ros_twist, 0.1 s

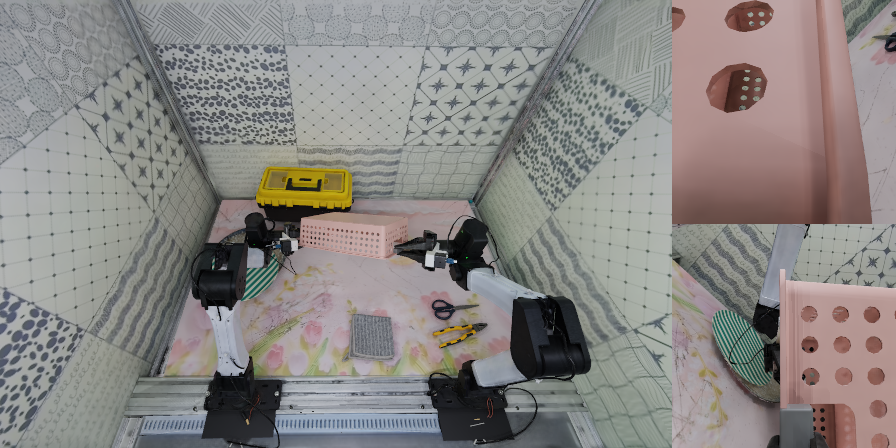R 300 -118 260, 0 100 1, 67 -1 74, 14. L 413 127 162, 3 -100 1, -67 -3 -75, 13. Camera -117 60 882, 63 -1 -77, -1 -100 1

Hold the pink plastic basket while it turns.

right_twist: {linear: {x: 0.006, y: -0.017, z: -0.136}, angular: {x: -0.01, y: -1.21, z: -0.06}}
right_gripper: {position: 0.000}
left_twist: {linear: {x: 0.081, y: -0.029, z: 0.032}, angular: {x: 0.00, y: -1.21, z: -0.02}}
left_gripper: {position: 0.000}
